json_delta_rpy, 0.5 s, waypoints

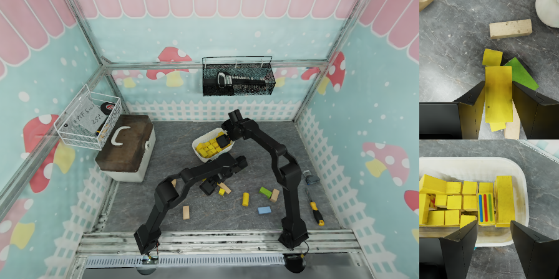R 495 -71 118, 44 27 -86, 54 -84 2, 39. L 259 23 79, 24 28 -93, 74 -67 -1, 25. Camera -124 53 887, 62 -2 -78, -2 -100 1

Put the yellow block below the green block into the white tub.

{"right": {"position": {"x": -89.4, "y": -114.6, "z": 22.3}, "rotation": {"roll": -1.2, "pitch": 2.9, "yaw": -9.1}, "grip": 0.64}, "left": {"position": {"x": 105.6, "y": 69.9, "z": 36.6}, "rotation": {"roll": 0.3, "pitch": -0.6, "yaw": -9.0}, "grip": 0.17}}
